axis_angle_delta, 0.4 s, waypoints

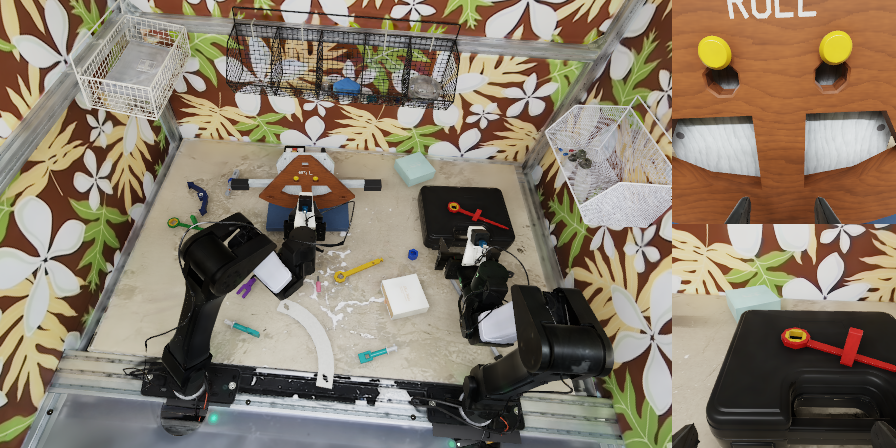R 354 -288 100, 98 6 -20, 6 -100 2, 95. L 428 104 105, 100 8 -4, 8 -100 -5, 37. Camera -158 2 876, 57 2 -82, 8 -100 3

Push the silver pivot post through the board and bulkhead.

right position: 0.0 0.0 0.0
left position: -1.8 -0.1 2.2; rotation: -0.61 -0.76 0.24 3.6; gripper: 3.7
